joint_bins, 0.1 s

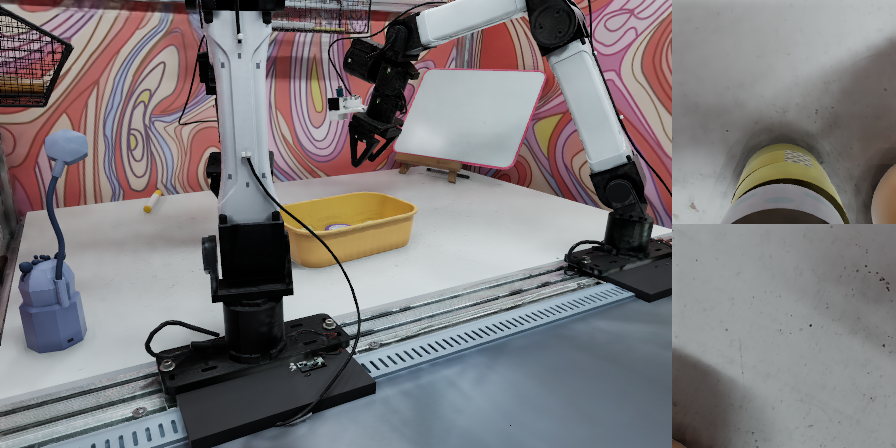R joints 30 118 101 -54 0 0, 412 -65 118, 30 17 -94, 50 -87 0, 58. L joints -14 94 61 -40 2 8, 337 210 73, 27 -11 -96, -37 -93 0, 46. Camera -461 437 320, 85 -42 -32, -45 -89 0

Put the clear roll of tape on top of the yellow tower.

128 128 128 128 128 128 156 128 128 128 128 128 128 98
